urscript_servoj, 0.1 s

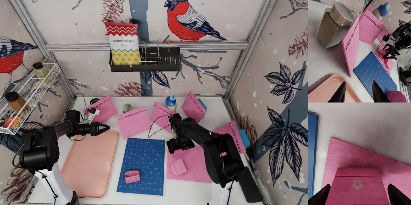R joints 24 109 75 -55 1 5, 317 -172 39, 0 0 -100, 30 -95 0, 89. L joints 14 113 67 -26 72 26, 404 239 112, 32 -89 -31, -60 -45 67, 43. Camera -86 -64 875, 67 4 -74, 4 -100 -2
servoj([0.4145, 1.9048, 1.3025, -0.9611, 0.0189, 0.0858]) # right
rq_move(15) # right
servoj([0.2471, 1.9657, 1.1755, -0.4465, 1.2550, 0.4512]) # left
rq_move(140) # left

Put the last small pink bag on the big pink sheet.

servoj([0.4188, 1.8496, 1.4397, -1.1467, 0.0166, 0.0872]) # right
rq_move(11) # right
rq_move(142) # left
